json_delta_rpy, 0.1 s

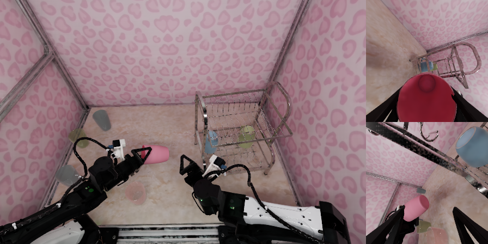R 210 -92 221, 92 35 -19, -1 -46 -89, 90. L 260 80 217, 72 -67 -17, -13 -38 92, 77. Camera -132 -77 875, 64 1 -76, -1 -100 -2

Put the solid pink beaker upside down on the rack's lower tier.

{"right": {"position": {"x": -0.4, "y": 14.7, "z": 4.0}, "rotation": {"roll": 2.8, "pitch": 0.3, "yaw": 1.0}, "grip": 0.97}, "left": {"position": {"x": 1.0, "y": 3.6, "z": 2.9}, "rotation": {"roll": -2.1, "pitch": 0.1, "yaw": 0.7}, "grip": 0.39}}
